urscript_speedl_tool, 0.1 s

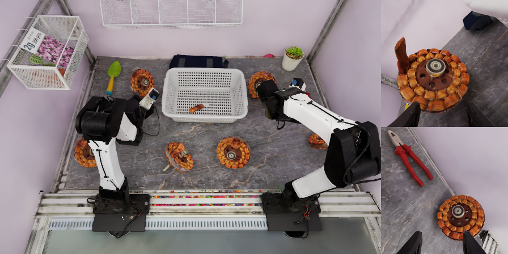R 398 706 477, 78 55 31, 61 -54 -57, 44. L -224 801 637, 2 23 97, 71 69 -18, 51. Camera 872, -1 86 51, 100 2 0

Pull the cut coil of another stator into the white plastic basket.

speedl(in_tool([0.014, -0.004, -0.021, 0.09, 0.05, -0.09]), a=5) # right
rq_move(133) # right
speedl(in_tool([-0.009, 0.014, 0.013, -0.01, -0.04, -0.01]), a=5) # left
rq_move(110) # left
